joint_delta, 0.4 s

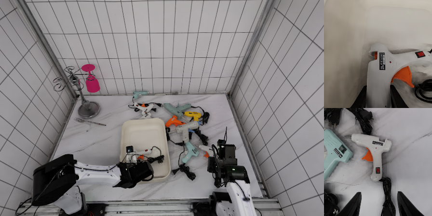R joints -5 38 30 -51 2 4, 185 -326 90, 50 -8 -87, -16 -99 0, 55. L joints -67 93 40 -20 -43 -69, 219 83 32, 71 6 -71, 13 -99 5, 33. Camera -134 -61 891, 65 0 -76, -1 -100 -1

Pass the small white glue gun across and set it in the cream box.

R502500500500500500501 L500500500500500500518
